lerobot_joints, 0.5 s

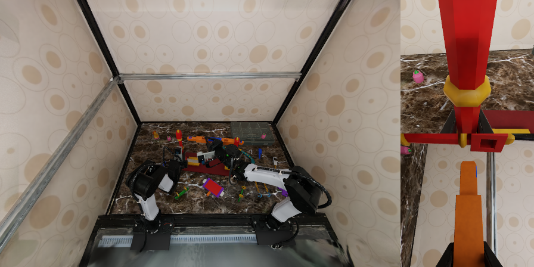R joints 47 90 49 40 10 -92, 356 22 268, 81 59 -3, 1 5 100, 26. L joints -25 102 19 74 -16 -3, 378 173 111, 97 -16 -17, -16 -99 1, 18. Camera -126 71 897, 65 -2 -76, -2 -100 0
{"right_j1.pos": 47.5, "right_j2.pos": 90.5, "right_j3.pos": 48.5, "right_j4.pos": 40.0, "right_j5.pos": 10.2, "right_j6.pos": -92.0, "right_grip.pos": 28, "left_j1.pos": -24.7, "left_j2.pos": 101.9, "left_j3.pos": 18.8, "left_j4.pos": 73.9, "left_j5.pos": -16.5, "left_j6.pos": -3.2, "left_grip.pos": 20}

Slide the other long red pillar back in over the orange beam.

{"right_j1.pos": 47.5, "right_j2.pos": 90.4, "right_j3.pos": 48.5, "right_j4.pos": 39.8, "right_j5.pos": 10.1, "right_j6.pos": -91.9, "right_grip.pos": 14, "left_j1.pos": -25.1, "left_j2.pos": 108.1, "left_j3.pos": 18.9, "left_j4.pos": 80.6, "left_j5.pos": -16.5, "left_j6.pos": -1.6, "left_grip.pos": 5}
